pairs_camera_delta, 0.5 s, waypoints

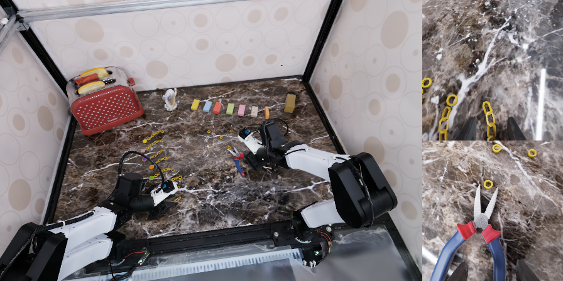R 149 63 937, -35 12 93, 73 -58 35, 46. L -137 215 874, 73 8 68, 39 76 -51, 31. Camera 859, -2 -57 -82

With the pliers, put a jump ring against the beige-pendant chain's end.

R: position x=-20 y=+10 z=-4 rotation rx=+2.8 ry=+2.0 rz=+10.0 grip=+46 | L: position x=-3 y=+7 z=+8 rotation rx=-2.1 ry=-1.9 rz=+0.1 grip=-1
